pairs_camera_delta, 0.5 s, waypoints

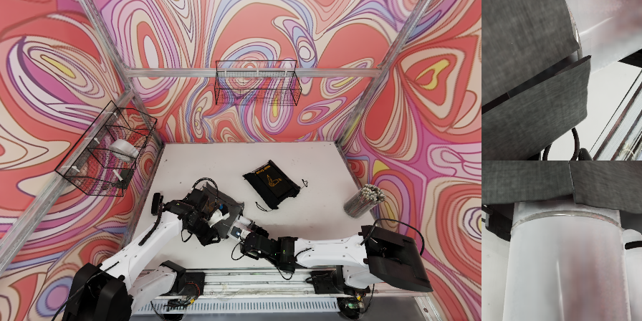R 21 312 712, -48 6 87, 46 -83 31, 64. L -97 305 680, 47 64 61, 58 29 -76, 22. Camera 799, -1 -64 -77

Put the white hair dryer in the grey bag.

R: position x=+3 y=+2 z=+2 rotation rx=-0.2 ry=+0.4 rz=-0.2 grip=-14 | L: position x=+7 y=+10 z=-4 rotation rx=-0.3 ry=-1.2 rz=-0.8 grip=-22
